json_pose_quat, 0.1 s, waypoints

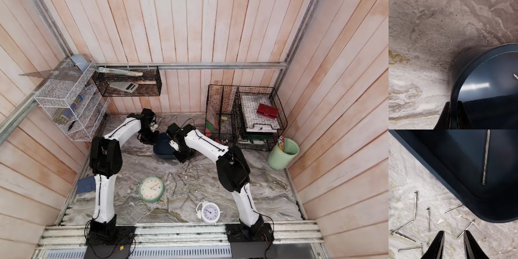R 324 -14 95, 7 6 -100, 66 -75 0, 24. L 457 160 55, 10 -19 -98, -7 -98 19, 6. Camera -119 -63 882, 63 -1 -77, -2 -100 -1
{"right": {"position": [0.324, -0.014, 0.095], "rotation": [0.016, -0.935, -0.352, -0.046], "gripper": 0.024}, "left": {"position": [0.457, 0.160, 0.055], "rotation": [0.095, 0.994, -0.029, 0.055], "gripper": 0.006}}

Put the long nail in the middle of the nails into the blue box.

{"right": {"position": [0.262, -0.008, 0.094], "rotation": [0.017, -0.941, -0.333, -0.059]}, "left": {"position": [0.459, 0.162, 0.051], "rotation": [0.085, 0.995, -0.021, 0.052], "gripper": 0.000}}
